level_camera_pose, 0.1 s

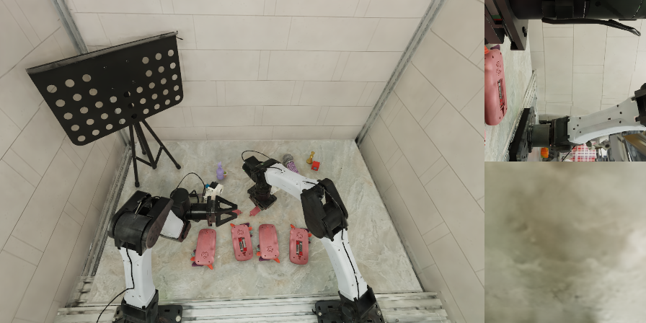R 99 888 492, 0 100 -1, 68 -1 -74, 23. L -7 762 399, 100 0 2, 0 -100 1, 53. Camera 902, 2 78 63, 100 -3 0
R525722373500600499568499426023 L498690350600500502500400501053

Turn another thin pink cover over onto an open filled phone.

R524711372500600499568499426016 L498690350600500502500400501052
